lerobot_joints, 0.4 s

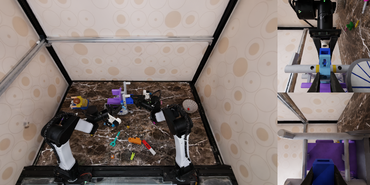R joints 21 121 56 65 -38 90, 449 -19 152, 51 86 0, 0 1 -100, 30. L joints -20 110 35 73 42 90, 370 58 153, 49 -87 -1, -1 0 -100, 18. Camera -109 -58 888, 64 -1 -77, 0 -100 1
{"right_j1.pos": 21.5, "right_j2.pos": 121.4, "right_j3.pos": 56.5, "right_j4.pos": 65.2, "right_j5.pos": -38.4, "right_j6.pos": 90.1, "right_grip.pos": 32, "left_j1.pos": -20.1, "left_j2.pos": 109.7, "left_j3.pos": 35.2, "left_j4.pos": 73.2, "left_j5.pos": 41.6, "left_j6.pos": 90.1, "left_grip.pos": 18}

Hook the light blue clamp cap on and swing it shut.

{"right_j1.pos": 21.4, "right_j2.pos": 121.5, "right_j3.pos": 56.5, "right_j4.pos": 64.8, "right_j5.pos": -38.3, "right_j6.pos": 90.0, "right_grip.pos": 25, "left_j1.pos": -19.2, "left_j2.pos": 110.6, "left_j3.pos": 36.2, "left_j4.pos": 73.4, "left_j5.pos": 42.0, "left_j6.pos": 90.3, "left_grip.pos": 13}
